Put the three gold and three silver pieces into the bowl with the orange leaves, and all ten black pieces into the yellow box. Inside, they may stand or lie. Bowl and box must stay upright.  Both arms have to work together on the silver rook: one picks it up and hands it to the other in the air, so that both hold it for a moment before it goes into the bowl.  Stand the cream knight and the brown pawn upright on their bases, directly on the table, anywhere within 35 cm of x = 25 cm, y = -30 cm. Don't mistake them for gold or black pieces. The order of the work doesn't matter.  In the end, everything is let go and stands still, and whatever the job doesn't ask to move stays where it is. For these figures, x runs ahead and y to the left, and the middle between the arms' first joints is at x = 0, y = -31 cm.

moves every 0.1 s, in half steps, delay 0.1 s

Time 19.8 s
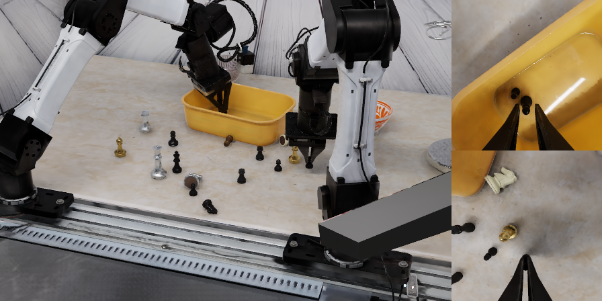C528 R538672569503595531600500491008 L494676630530594516545500411023

R476414600494538496493 L484458491498502501500
R470464613485546493493 L468418482496506501500
R466506629483550493493 L432378469500508500521
R463514641487552494493 L404338464504508494521
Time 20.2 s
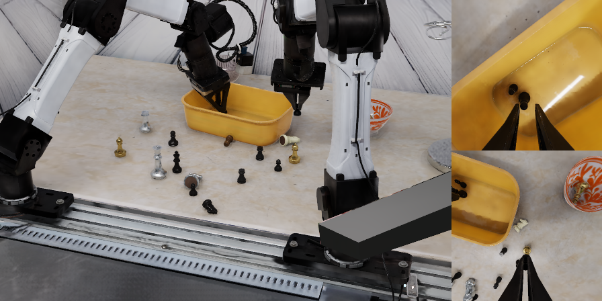C528 R532655589507594534597501477008 L492674628529595513544499410027

R464518655501548497493 L375344466513506489511
R463524662513542500493 L364372470517506488500
R476564617508530499493 L350456454511504494500
R485600576501520497493 L346516449506502498500
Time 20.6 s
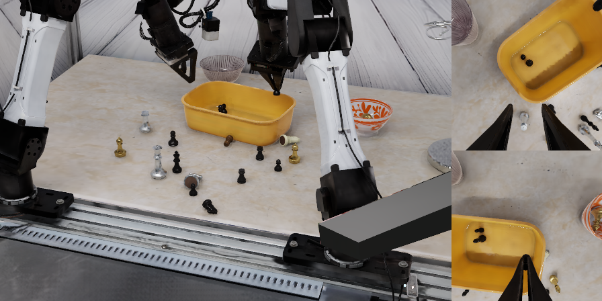C528 R524656618512593536591504459008 L471653622533593517544501410043

R498604524494512496493 L373568448499502503500
R502586510496506495493 L407586459495500504500
R503558503499504496493 L464572483501502502500
R504550501 L499558498502504499500
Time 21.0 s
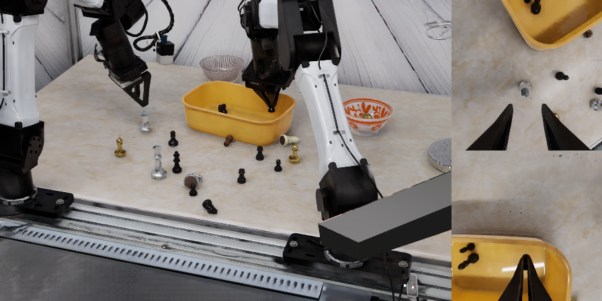C528 R523670622514594531589502454008 L448666612528595512547497412043

R504540501 L517534513507504495500
R505532502 L517532513505504496500
R503516508 L513528506
R503512509 L513522506
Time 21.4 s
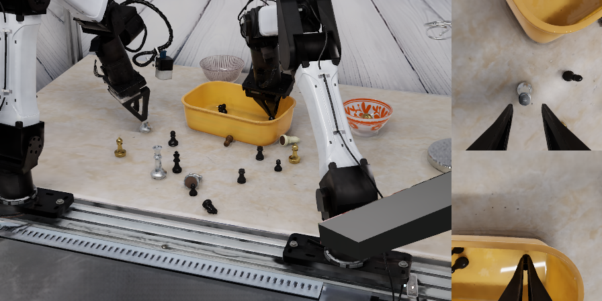C528 R523674621514594530589502454008 L448672612528595513547498412043

R503512508 L515508514505502496500
R504512505 L519496519507502495500
R505512502 L516494515505502496500
R504514501 L512494510
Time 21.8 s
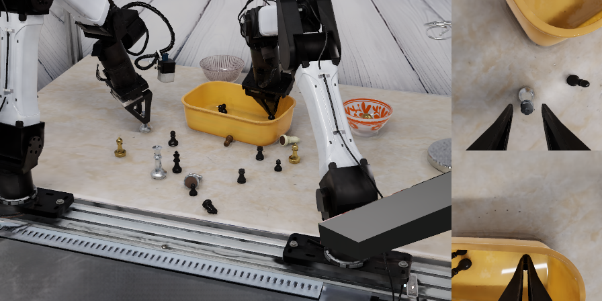C528 R523674622514594532588503453008 L450674614529594515546500411043

R504514499 L510494509
R501512497 L509492507
R499510498 L509492507
R499508498 L509492507
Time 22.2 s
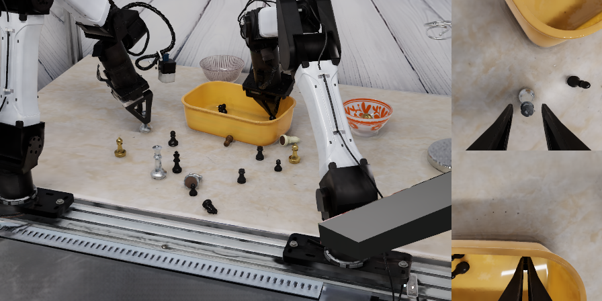C528 R524675622516593532588502453008 L450674614529594515546499411043

R499504498 L509492507
L508494505
L505496502
hold
